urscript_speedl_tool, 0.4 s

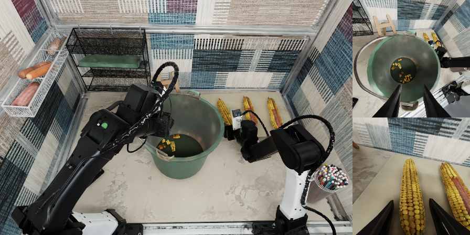R 281 841 628, -14 38 91, 97 -13 20, 71. L -29 529 399, 42 68 60, 90 -25 -35, 40. Camera 885, 1 79 62, 100 -1 0

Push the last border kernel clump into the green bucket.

speedl(in_tool([0.001, 0.000, -0.002, 0.00, 0.00, 0.01]), a=5) # right
rq_move(58) # right
speedl(in_tool([0.000, 0.000, 0.000, 0.00, 0.00, 0.00]), a=5) # left
rq_move(147) # left
